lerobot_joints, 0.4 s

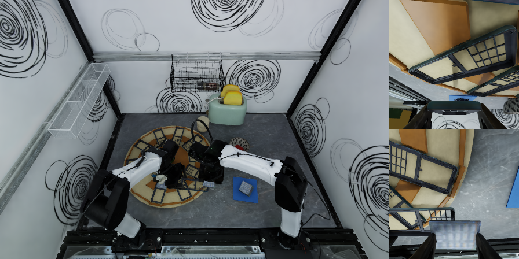R joints 55 111 93 -70 -1 63, 216 1 117, 1 3 -100, -16 -99 -3, 51. L joints -26 88 53 -48 27 -110, 222 122 84, -8 -46 -88, 99 -11 -3, 53. Camera -123 66 885, 64 0 -77, 0 -100 0
{"right_j1.pos": 55.2, "right_j2.pos": 110.7, "right_j3.pos": 92.6, "right_j4.pos": -70.2, "right_j5.pos": -1.0, "right_j6.pos": 63.5, "right_grip.pos": 53, "left_j1.pos": -26.2, "left_j2.pos": 88.3, "left_j3.pos": 53.2, "left_j4.pos": -47.8, "left_j5.pos": 26.8, "left_j6.pos": -109.9, "left_grip.pos": 56}

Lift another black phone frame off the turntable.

{"right_j1.pos": 56.4, "right_j2.pos": 114.9, "right_j3.pos": 96.5, "right_j4.pos": -72.1, "right_j5.pos": -0.6, "right_j6.pos": 65.3, "right_grip.pos": 48, "left_j1.pos": -28.7, "left_j2.pos": 90.0, "left_j3.pos": 56.2, "left_j4.pos": -47.6, "left_j5.pos": 26.6, "left_j6.pos": -109.9, "left_grip.pos": 45}
